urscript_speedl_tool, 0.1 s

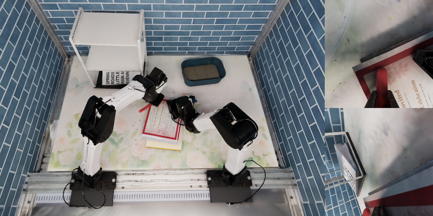R 50 911 509, -47 50 73, 26 86 -43, 0. L -20 885 504, 17 95 24, 83 0 -56, 12. Camera 963, 2 89 46, 100 -2 0

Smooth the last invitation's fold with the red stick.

speedl(in_tool([0.000, -0.004, -0.002, -0.03, 0.02, -0.02]), a=5) # right
rq_move(255) # right
speedl(in_tool([0.000, 0.000, 0.000, 0.00, 0.00, 0.00]), a=5) # left
rq_move(255) # left
